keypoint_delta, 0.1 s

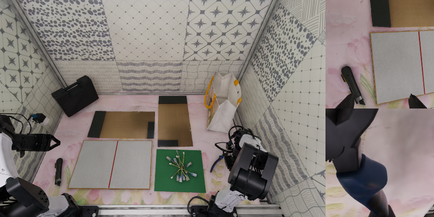R 353 858 297, 6 98 -21, 100 -6 2, 10. L -479 667 352, 25 87 42, 97 -22 -11, 63. Camera 896, 0 77 63, 100 0 0

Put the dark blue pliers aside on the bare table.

R505509509507497493486499492 L500500500496501500504499500
